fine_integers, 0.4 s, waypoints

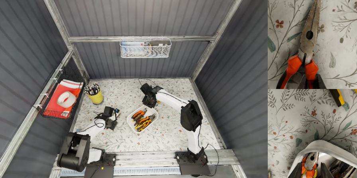R 368 -38 91, 18 9 -98, -48 -86 -17, 29. L 247 250 18, 30 -7 -95, -50 -86 -10, 13. Camera -89 76 884, 62 -1 -78, -2 -100 -1
36826,-3790,9077,-28964,7742,-2340,2862,24675,24989,1761,-29782,8227,-4900,1250

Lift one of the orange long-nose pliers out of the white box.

32700,-1680,11510,-29683,9245,-2746,2920,24537,24335,1466,-29994,8625,-5207,2714
